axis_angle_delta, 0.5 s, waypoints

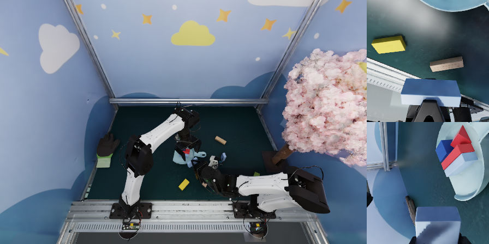R 198 -8 125, 74 51 -43, -35 -25 -90, 28. L 224 11 172, -35 -24 -91, 57 -82 0, 77. Camera -135 56 869, 64 -1 -77, 0 -100 1

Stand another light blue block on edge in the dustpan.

right position: 0.0 0.0 -0.1; rotation: -0.94 0.33 0.01 0.2; gripper: 1.8
left position: -1.6 -1.5 -3.3; rotation: -0.23 -0.96 -0.14 1.5; gripper: 7.8
